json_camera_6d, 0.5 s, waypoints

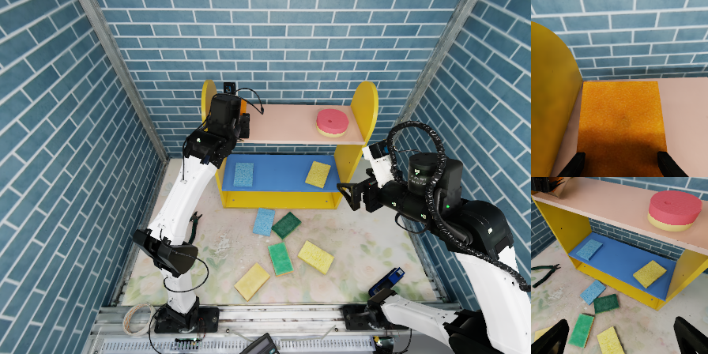R 226 7 577, -42 -29 86, 88 -37 31, 93. L -95 -183 718, 1 -51 86, 100 3 1, 55. Camera 894, 0 -63 -77
{"right": {"position": [0.226, 0.007, 0.577], "rotation": [-0.229, -0.880, -0.415, 0.876, -0.372, 0.306], "gripper": 0.093}, "left": {"position": [-0.095, -0.183, 0.718], "rotation": [0.030, -0.862, -0.507, 1.000, 0.031, 0.006], "gripper": 0.055}}

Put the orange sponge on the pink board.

{"right": {"position": [0.227, 0.007, 0.577], "rotation": [-0.230, -0.880, -0.416, 0.876, -0.373, 0.305], "gripper": 0.094}, "left": {"position": [-0.090, -0.185, 0.733], "rotation": [0.014, -0.866, -0.500, 1.000, 0.022, -0.010], "gripper": 0.045}}
